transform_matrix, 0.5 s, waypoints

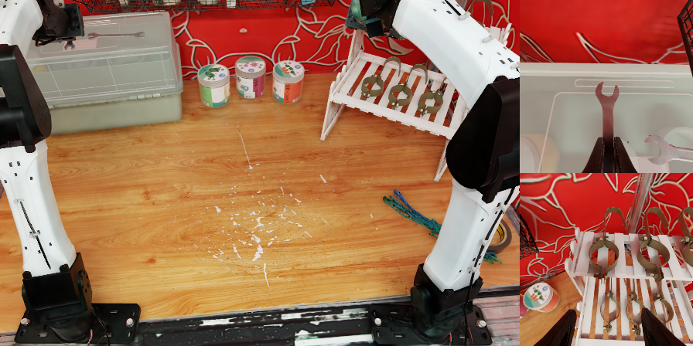R 471 -243 327, 78 -38 -51, -43 -90 1, 61. L 576 425 233, 73 14 -67, 19 -98 1, 10. Camera -254 -4 708, 65 -1 -76, 0 -100 1
right matrix: 0.462 -0.429 0.776 0.471 -0.208 -0.903 -0.376 -0.243 0.862 0.012 -0.507 0.327; gripper: 0.061
left matrix: 0.652 0.193 0.733 0.576 0.136 -0.981 0.137 0.425 0.745 0.011 -0.666 0.233; gripper: 0.010

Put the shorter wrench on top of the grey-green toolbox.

right matrix: 0.464 -0.429 0.775 0.470 -0.207 -0.903 -0.376 -0.243 0.862 0.014 -0.508 0.327; gripper: 0.060
left matrix: 0.618 0.219 0.755 0.574 0.135 -0.976 0.172 0.433 0.775 -0.004 -0.632 0.243; gripper: 0.000
